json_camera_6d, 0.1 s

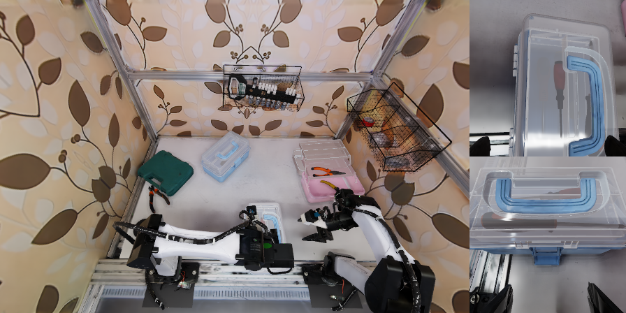R 263 279 743, -76 42 50, -1 -77 64, 62. L 79 278 679, 16 9 98, 98 -16 -14, 92. Camera 882, 0 -64 -77
{"right": {"position": [0.263, 0.279, 0.743], "rotation": [-0.649, -0.485, -0.586, -0.005, -0.767, 0.641], "gripper": 0.062}, "left": {"position": [0.079, 0.278, 0.679], "rotation": [-0.141, -0.983, 0.116, 0.977, -0.157, -0.145], "gripper": 0.092}}

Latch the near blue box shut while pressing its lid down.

{"right": {"position": [0.263, 0.279, 0.743], "rotation": [-0.649, -0.485, -0.586, -0.005, -0.768, 0.641], "gripper": 0.062}, "left": {"position": [0.089, 0.293, 0.703], "rotation": [-0.093, -0.975, 0.204, 0.981, -0.125, -0.149], "gripper": 0.093}}
